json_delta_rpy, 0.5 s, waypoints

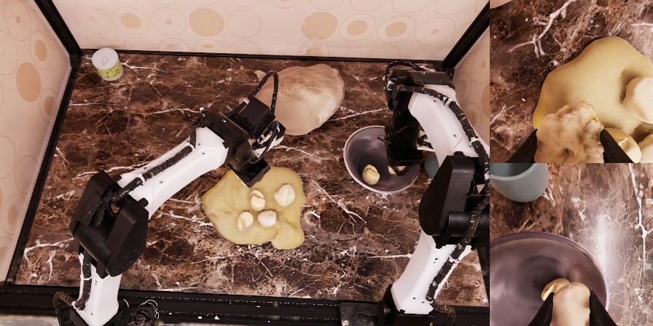R 337 -365 107, -23 -24 -94, -97 12 20, 32. L 339 -13 88, 14 -23 -96, -77 -64 4, 57. Camera -2 8 866, 42 -1 -91, -1 -100 0

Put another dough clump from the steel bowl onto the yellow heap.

{"right": {"position": {"x": 0.8, "y": 4.7, "z": -0.1}, "rotation": {"roll": 0.1, "pitch": 0.0, "yaw": 0.7}, "grip": 0.32}, "left": {"position": {"x": 3.9, "y": -42.4, "z": -8.3}, "rotation": {"roll": 0.8, "pitch": -1.9, "yaw": 13.1}, "grip": 0.58}}
